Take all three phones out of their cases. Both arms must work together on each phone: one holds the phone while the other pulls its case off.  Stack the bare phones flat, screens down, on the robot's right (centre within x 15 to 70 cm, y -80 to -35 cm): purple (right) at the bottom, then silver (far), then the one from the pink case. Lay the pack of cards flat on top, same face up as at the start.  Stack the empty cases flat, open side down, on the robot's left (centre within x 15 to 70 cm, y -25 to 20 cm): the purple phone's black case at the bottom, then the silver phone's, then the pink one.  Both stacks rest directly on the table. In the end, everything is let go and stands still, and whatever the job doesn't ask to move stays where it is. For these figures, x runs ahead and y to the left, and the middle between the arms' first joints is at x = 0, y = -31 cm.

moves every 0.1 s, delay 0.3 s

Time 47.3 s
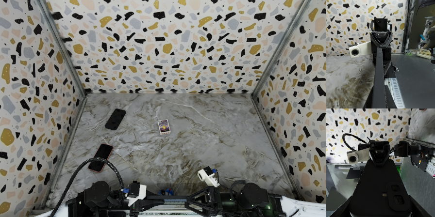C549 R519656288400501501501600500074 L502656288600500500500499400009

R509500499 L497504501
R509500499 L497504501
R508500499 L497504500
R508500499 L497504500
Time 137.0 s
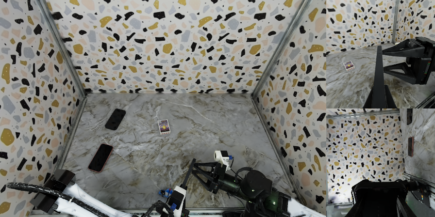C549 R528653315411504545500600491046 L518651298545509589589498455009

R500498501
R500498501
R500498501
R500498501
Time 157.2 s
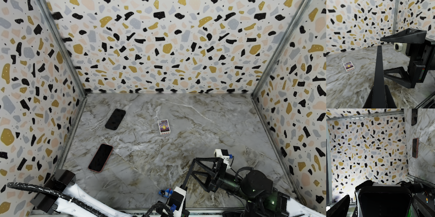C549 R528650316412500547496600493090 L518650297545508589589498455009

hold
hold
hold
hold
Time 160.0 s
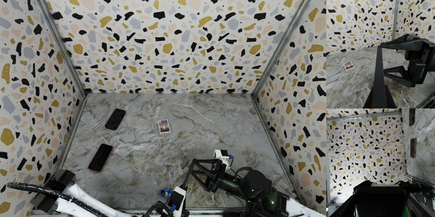C549 R528652316412502547498600492074 L518650297545508589589498455009

R493495504502496500490 L504503498497502499492
R493495503502496500490 L505504497496502499492
R492494502502496499490 L505504496496503499492
R492494502502496499490 L506503495496503498492
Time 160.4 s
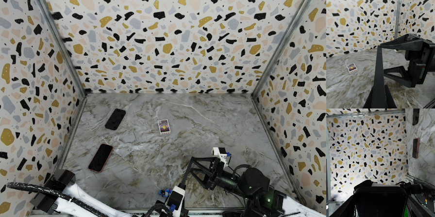C549 R526650317411499545497600495074 L517649298542506590591500458009

R492493503502496499490 L507503495496503498492
R491492503502496499490 L508503494495504498492
R491492503502496499490 L509504493495504498492
R490492503502495499490 L510505491494505498492
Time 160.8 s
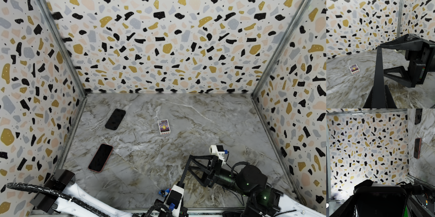C549 R525650319410498543496600497074 L516649300540504591591501460009

R490493503502495498490 L511506490493506497492
R490493503502495498490 L513507490492506497492
R490494503501496498490 L514508488492507497492
R492495502501496498490 L515509487491508497492
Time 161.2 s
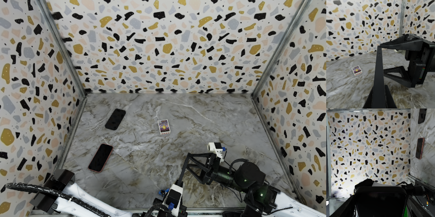C549 R523648320409496541496600499074 L515648301538502592592503462009

R494496501500497498490 L516509487490509497492
R495498501 L517510486490509497492
R495498500499498498490 L517511486489509497492
R495499500499498498490 L517512486489509497492
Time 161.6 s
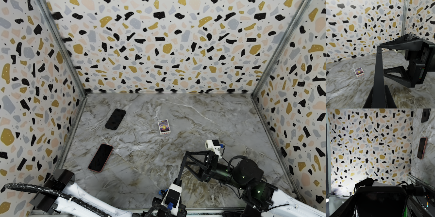C549 R521647321408495539496600501074 L514647301536500593593504464009

R496499500499498498490 L517512486489509497492
R496499500 L518511486489509497492
R496499500 L518511486489509497492
R496499500 L518511486489509497492
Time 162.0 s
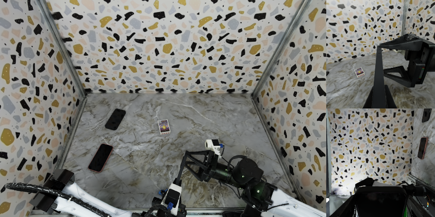C549 R521647321408495538495600502074 L514647301536500593593504464009

R497499500 L518511486489509497492
R497499500 L518511486489509497492
R496499500 L518511486489509497492
R496499500499498498490 L518511486489509497492
R496499500 L518511486489509497492
R494498501 L518511486489509497492
R492498503499497499490 L518511486489509497492
R490498505499497499490 L518511486489509497492
R489498506499496500490 L518511485489510497492
R488498506499497500490 L519512484488510496492
R488499506498497500490 L521513482488511496492
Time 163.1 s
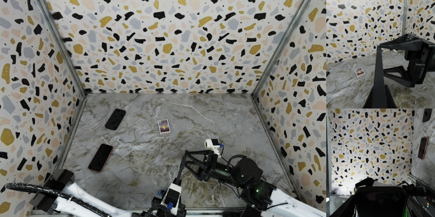C549 R521647322408495538495600502074 L513647302535500593593504465009

R490500505498498499490 L522514481487511495492
R492500504497498498490 L523514480487511494492
R493501503497498498490 L524514479487512494492
R494501503497499497490 L524514479487512494492
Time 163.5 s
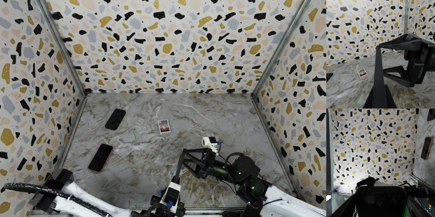C549 R519646323407492536493600504074 L512646303534499594594507466009

R494501502497499497490 L524514479487512494491
R494502502497499497490 L524515479487512493492
R494502503497499497490 L524515479487512493491
R494502503497499497490 L524515479487512493492
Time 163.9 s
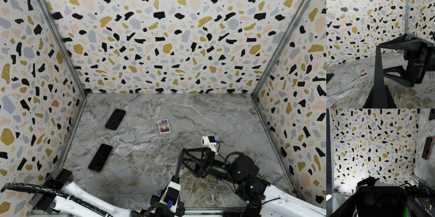C549 R518646323407491535492600504074 L512646303534499594594508466009

R494502502497499497490 L524515479487512493491
R494502502497499497490 L524515479487512493491
R494502503497499497490 L524515479487512493491
R494502503497499497490 L524515479487512493491
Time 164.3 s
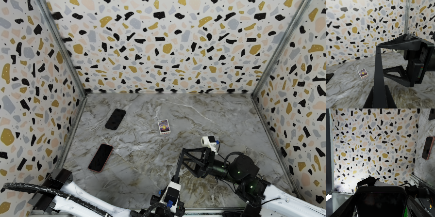C549 R518646323407491535492600504074 L512646303534499594594508466009

R494501502497499497490 L524515479487512493491
R499502499496500496490 L524514479487512493491
R504502495496502495490 L524515479487512493491
R508504492495503494490 L524515479487512493491
R510508490494504493490 L523514480487511494491
R511510491494505495490 L520514483488510495491
R511510492493505496490 L517512486489509496491
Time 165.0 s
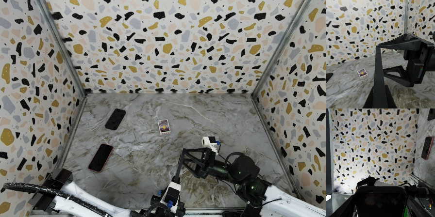C549 R519646323407492536493600503074 L513646303535499594594507465009

R511510493493505498490 L514510490490508498491
R510509495493505499490 L512508493491506499491
R509508495494504499490 L509507495493505500491
R505505497496503499490 L506505497495504500491
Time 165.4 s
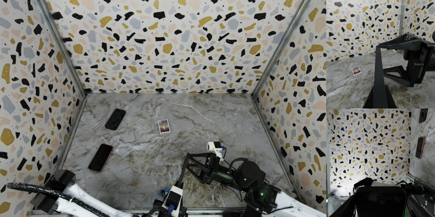C549 R523648319408498540497600500074 L515648299539501592592501461009

R505502497497503500490 L503504499496502500491
R505501497498503501490 L502503499497502500491
R506502496498503501490 L501502500
R507501496498503501490
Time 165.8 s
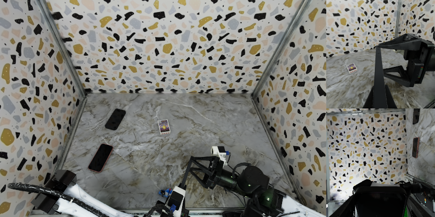C549 R526650317410500544498600495074 L518649298542506590591499458009

R505499497 L499500502
R503497498 L498498503
R501496499 L497498503
R501495499 L496498503
